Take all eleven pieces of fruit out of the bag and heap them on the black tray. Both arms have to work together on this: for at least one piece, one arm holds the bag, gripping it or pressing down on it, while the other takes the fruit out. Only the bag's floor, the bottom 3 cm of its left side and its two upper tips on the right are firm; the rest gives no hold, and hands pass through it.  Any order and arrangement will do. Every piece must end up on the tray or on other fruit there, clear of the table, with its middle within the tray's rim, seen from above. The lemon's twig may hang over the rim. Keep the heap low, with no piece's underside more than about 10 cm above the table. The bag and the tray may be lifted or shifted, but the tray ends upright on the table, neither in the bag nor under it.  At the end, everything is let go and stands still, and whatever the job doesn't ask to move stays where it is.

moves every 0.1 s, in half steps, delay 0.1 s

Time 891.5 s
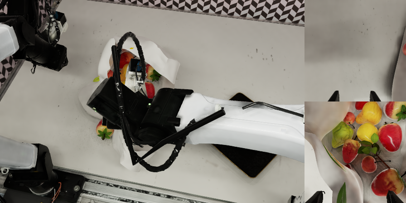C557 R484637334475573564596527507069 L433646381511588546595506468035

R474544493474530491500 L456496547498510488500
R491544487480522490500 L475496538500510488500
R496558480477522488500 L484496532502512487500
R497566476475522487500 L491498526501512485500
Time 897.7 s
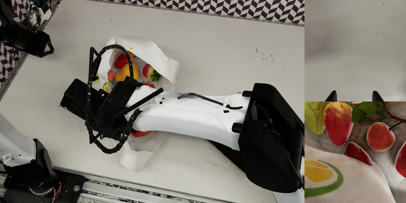C557 R474651332482588543589533470042 L421645391518587545593500463039

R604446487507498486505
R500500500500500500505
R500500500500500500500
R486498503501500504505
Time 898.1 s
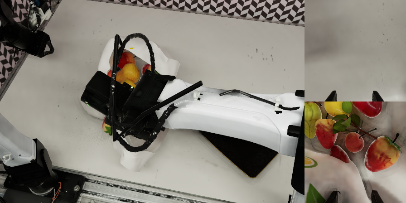C557 R485646330484589543591530471035 L421645391518587545593500463039

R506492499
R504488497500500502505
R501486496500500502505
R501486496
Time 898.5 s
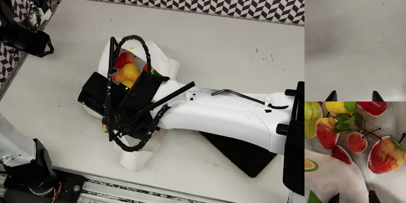C557 R484647331485589543591530471029 L421645391518587545593500463039

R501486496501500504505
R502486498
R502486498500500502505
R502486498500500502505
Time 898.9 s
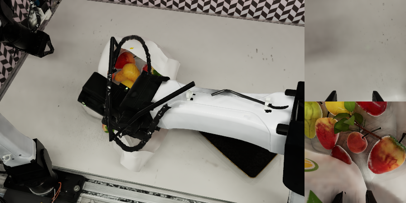C557 R484647331485589543591530471023 L421645391518587545593500463039

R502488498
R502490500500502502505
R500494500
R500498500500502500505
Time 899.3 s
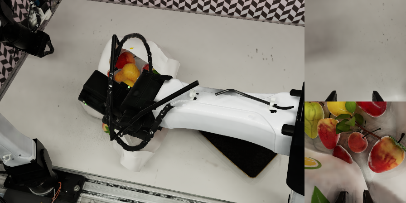C557 R484645330484589543591531471017 L421645391518587545593500463039

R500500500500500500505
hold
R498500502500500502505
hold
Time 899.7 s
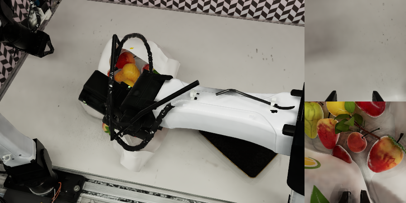C557 R484645330484589543591530471011 L421645391518587545593500463039

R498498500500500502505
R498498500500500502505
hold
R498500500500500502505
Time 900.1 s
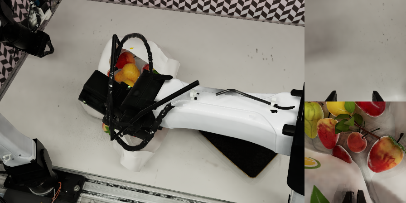C557 R484645330484589543591530471005 L421645391518587545593500463039

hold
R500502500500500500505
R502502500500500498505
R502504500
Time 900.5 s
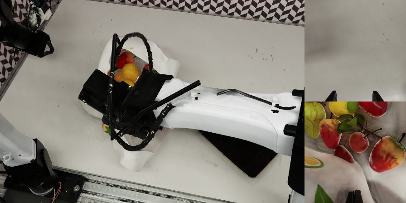C557 R484645331483588544590532471000 L421645391518587545593500463039

R502504500
R491508494493490493500
R478510490485482489500
R469512488480472482522
R463522487475466478522
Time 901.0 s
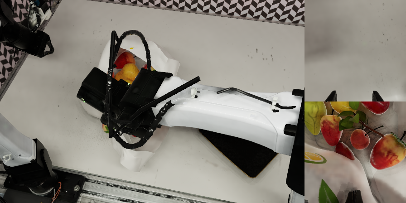C557 R482643330482590541591531474004 L421645391518587545593500463039

R472538481472464471540
R482542479471464469538
R490536482476470474526
R496534482479476478511
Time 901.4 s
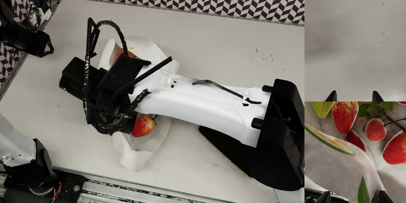C557 R475644329483594529596522485056 L421645391518587545593500463039

R497532484482480481505
R491530487484484483500
R492534489487484484500
R492534489487484484500
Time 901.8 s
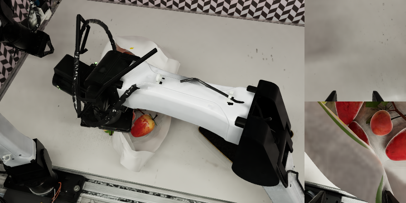C557 R473645327486597521598516492063 L421645391518587545593500463039

R494532489487486484500
R496530491489490486500
R502530491491492487500
R507528493494494489500
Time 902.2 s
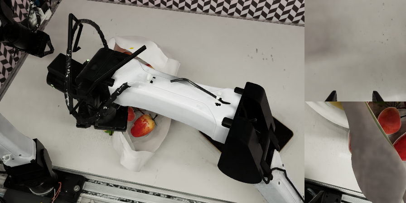C557 R471646327487598517599514496063 L421645391518587545593500463039

R503526495494496491500
R502526498495496493500
R502526498495496493500
R502522498496498493500
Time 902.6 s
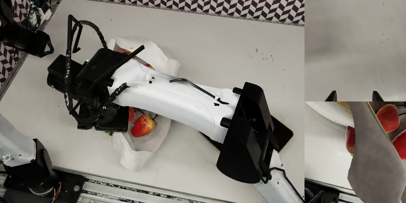C557 R472647326489598516599512497063 L421645391518587545593500463039

R500514500
R500504500
hold
hold
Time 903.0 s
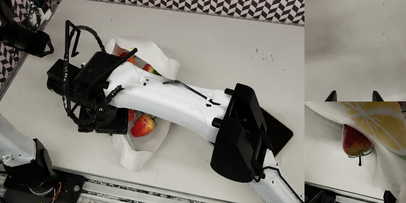C557 R472649326492599514600509498063 L421645391518587545593500463039

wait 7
R500510522497502505500
R503522544493502507500
R500546559490504510509
R495568564486504511509
R489574545485502509505
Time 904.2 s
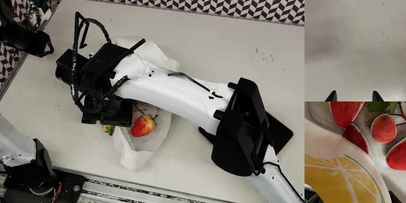C557 R473651333489599513599512495069 L421645391518587545593500463039

R482588520487498505500
R478588504491498504500
R476580495493496504500
R480572494495496503500
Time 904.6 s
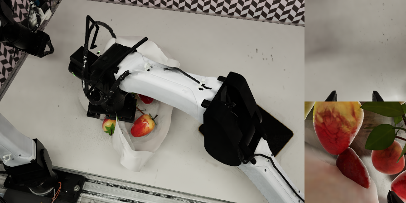C557 R473661339487599508599514491071 L421645391518587545593500463039

R484552493496496503495
R490536492496496503495
R492526491498496500490
R494524491496496501490
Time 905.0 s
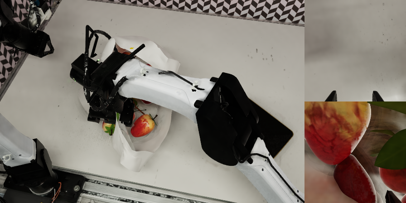C557 R471666339486599508598515491066 L421645391518587545593500463039

R498522490496498499490
R498522490496498499490
R500522490496498499490
R500518492498498498490
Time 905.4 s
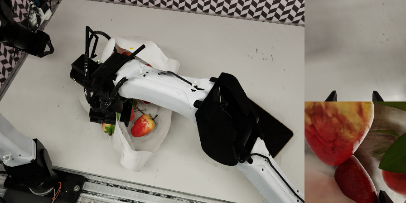C557 R471666339485599508598516492052 L421645391518587545593500463039

R500516492498498498490
R501516494497498496490
R501516494497498496490
R501516494499498496495
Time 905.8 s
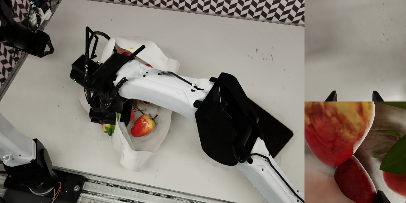C557 R471667339485599508598516492048 L421645391518587545593500463039

R501516494497498496495
R503490493497498496495
R506466491497498496505
R517430482
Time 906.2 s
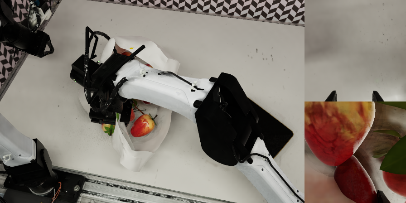C557 R471666339485599507598516492047 L421645391518587545593500463039

R529396472
R547364458502502502500
R535366471505502507500
R544344465508504511500
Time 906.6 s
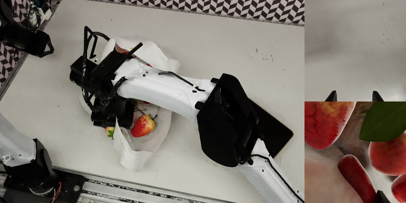C557 R475662334490599503599510493047 L421645391518587545593500463039

R564348461508506511500
R592360449505506505500
R576388460505506505500
R570404472507506507500
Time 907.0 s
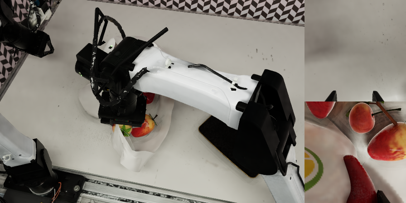C557 R483646327489599504599512494047 L421645391518587545593500463039

R571426478507508507500
R587436474505508503500
R565436487507508507500
R566432495510508510500
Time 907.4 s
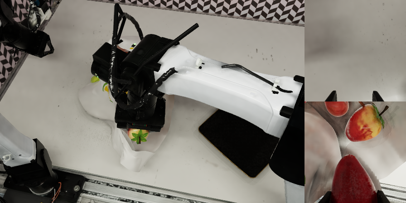C557 R493641321490599503599510494047 L421645391518587545593500463039

R576442495510508510500
R596450491510508508500
R571448498510506510500
R568450503511504512500
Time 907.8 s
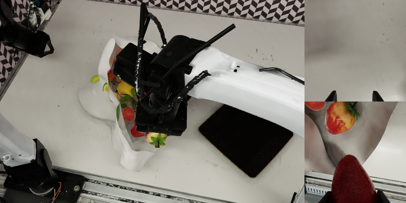C557 R505638318491600503599510492047 L421645391518587545593500463039

R572460504510502510500
R594472500507504507500
R569466500508502509500
R567468507511502512500
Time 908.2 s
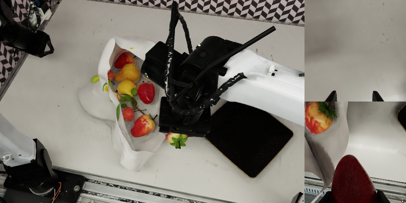C557 R516638317491599503599510490047 L421645391518587545593500463039

R571476510510500510500
R590488511508502509500
R566480511508502509500
R560484514510498510500
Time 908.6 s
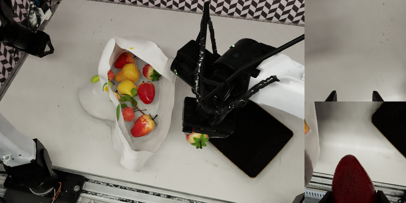C557 R529639318490599503599510489047 L421645391518587545593500463039

R561492520510498510500
R576502522508498509500
R559492521510500508500
R552494524512496510500
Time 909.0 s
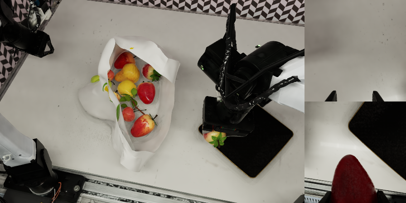C557 R539643320490599502599510487047 L421645391518587545593500463039

R553500528512494510500
R566508534510496510500
R553498528512498508500
R547498529512494508500
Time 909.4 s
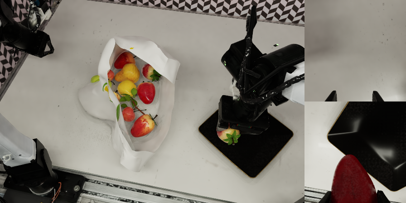C557 R549648324489599502598511486047 L421645391518587545593500463039

R545500530514494507500
R549504531512496508500
R547504529511498506500
R527496523511496506500
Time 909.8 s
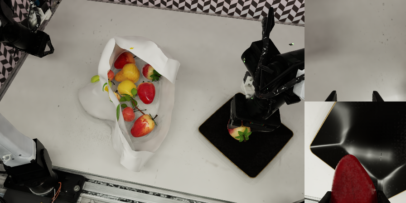C557 R557651327487599503598513487047 L421645391518587545593500463039

R520494518509496506500
R518492517509498504500
R522494516507500505500
R519494514507500505500
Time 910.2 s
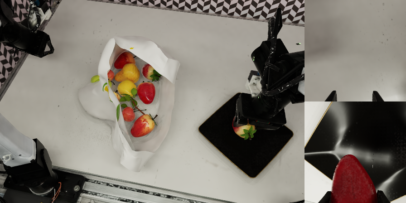C557 R561654330486599504598514489047 L421645391518587545593500463039

R519492513507500505500
R517490513507500503500
R515490513507502503500
R515490513507502503500
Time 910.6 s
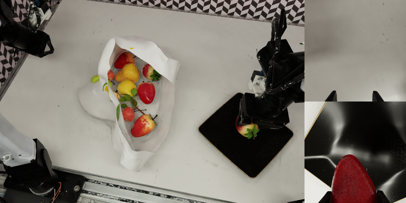C557 R563655331486599503598514490047 L421645391518587545593500463039

R512488510507502503500
R508484509509502504500
R505482505507502505500
R503482505507504503500
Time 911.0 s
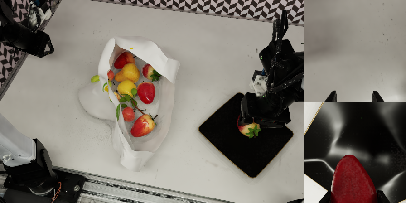C557 R565656332486599504599514491047 L421645391518587545593500463039

R503480505507504503500
R503480505507504503500
R503480505507504503500
R503482504507502503500
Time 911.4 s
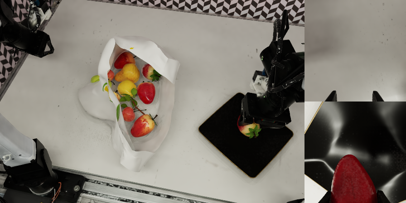C557 R565656332486599504598515490047 L421645391518587545593500463039

R501484504507502503500
R498490502
R498496500
hold
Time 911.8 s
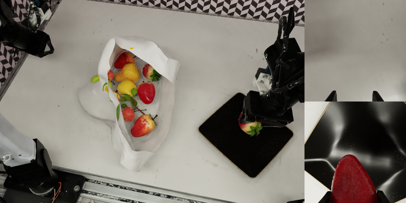C557 R565654332484599507598516490047 L421645391518587545593500463039

hold
R505506505
R510514510
R508538511
R504562509
R501572504
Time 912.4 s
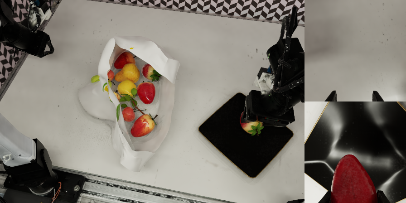C557 R566655333484598508598517489047 L421645391518587545593500463039

R500568502
R499548506
R500536508
R499526506500498498514
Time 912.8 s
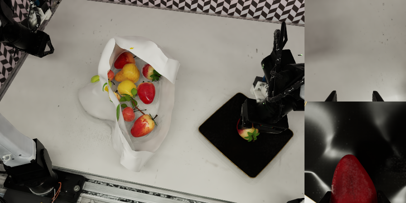C557 R566663333484599507598516488047 L421645391518587545593500463039

R500522502498498498512
R502520498498498498508
R502518498
R501516496
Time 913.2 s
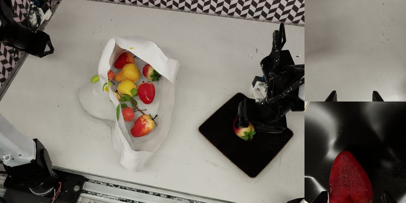C557 R566664334484598508598517489059 L421645391518587545593500463039

R501518494
R503494493
R503470493
R489430496502498500500
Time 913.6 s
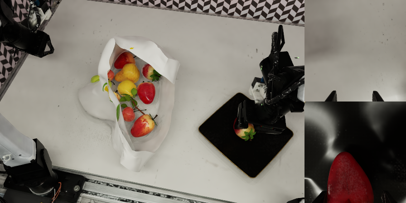C557 R566665333484599507598516489059 L421645391518587545593500463039

R475396499508498500500
R445378501516500501500
R416378490518502500500
R399396484518506498500
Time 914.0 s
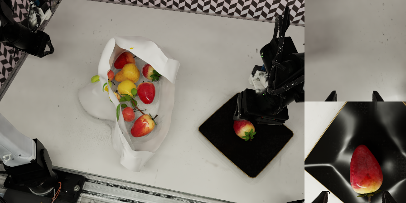C557 R560652335483598512598518493059 L421645391518587545593500463039

R397406486518512498500
R411424493518516498500
R423434503520520498500
R432444508520520498500
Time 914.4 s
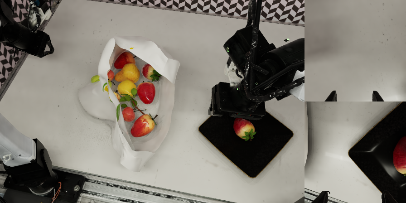C557 R542639331481596519598519498059 L421645391518587545593500463039

R455460511516518497500
R452466516514516497500
R444466517516514499500
R424460517518512500500
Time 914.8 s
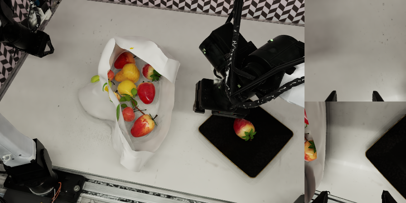C557 R532635331483595525598519495059 L421645391518587545593500463039

R442464516516510501500
R441468522516512501500
R436472525515512501500
R417472525517510503500
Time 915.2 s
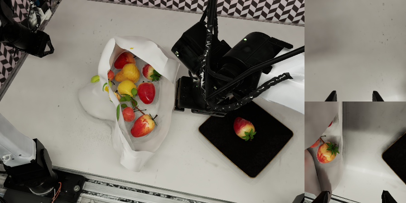C557 R521632332483594530598519495059 L421645391518587545593500463039

R439476520513508504500
R440484526513508504505
R435488533513510505505
R416494537513508505500
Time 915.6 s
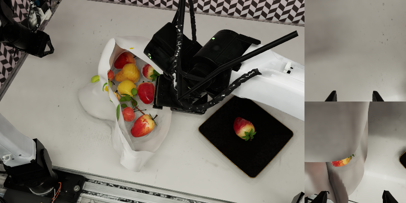C557 R511631334484593532598519495062 L421645391518587545593500463039

R433494530511506506500
R438502535509506506500
R437504541510506508500
R422512548510506508500
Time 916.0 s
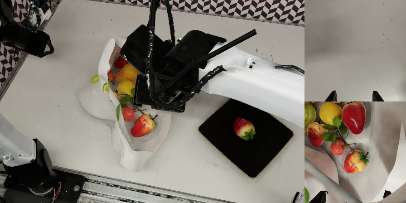C557 R501634337483593533598520495063 L421645391518587545593500463039

R438510537509504506500
R438514535507502507500
R438516537506502509500
R424520546506502511500
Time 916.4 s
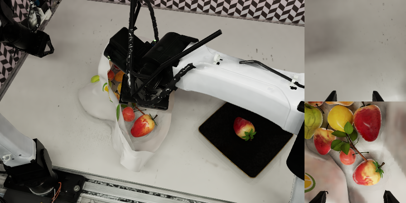C557 R492640342483593533598520494063 L421645391518587545593500463039

R440518537506502509500
R442522534504502507500
R442518534504502507500
R436516537504502509500
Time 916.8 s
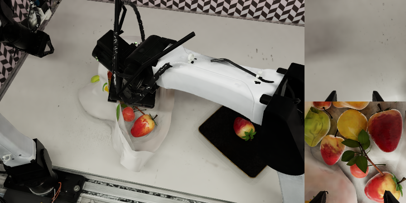C557 R484646347482593532597521494063 L421645391518587545593500463039

R445520531504502507500
R464512522503504505500
R467506519503504505500
R467500519505502507500
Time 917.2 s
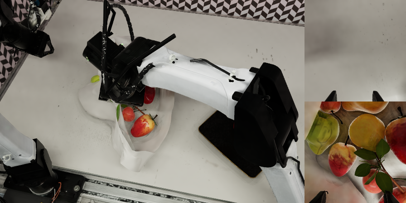C557 R478651351481593532597522494063 L421645391518587545593500463039

R465500519505502507500
R471504516505502505500
R471504516503502505500
R473502516503502505500
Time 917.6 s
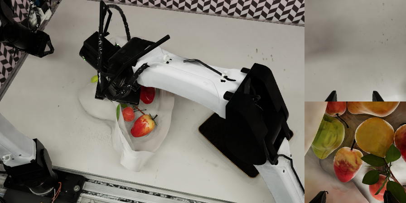C557 R475653352480592532597523494063 L421645391518587545593500463039

R473500516505502505500
R476500515505502503500
R480498512
R484496509
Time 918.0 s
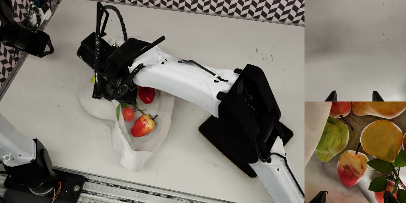C557 R473654354479592532597524494063 L421645391518587545593500463039

R489496506
R491494504
R491494504
R491494504
R491496504
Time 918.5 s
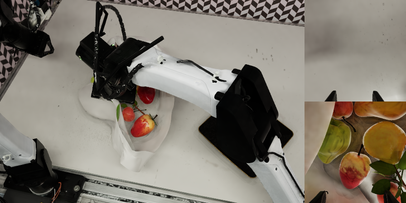C557 R472654354478592533597525494063 L421645391518587545593500463039

R495498503
hold
hold
hold
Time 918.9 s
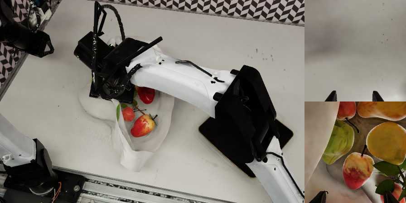C557 R471654355478592533596526494063 L421645391518587545593500463039

hold
hold
hold
hold
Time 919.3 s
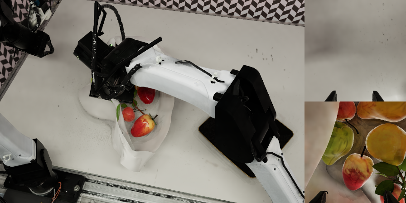C557 R471654355478592534597525494063 L421645391518587545593500463039

R494516499494498489500
R488532500489496478500
R490544500489496478500
R510554490490496480500
R524560489490496482500
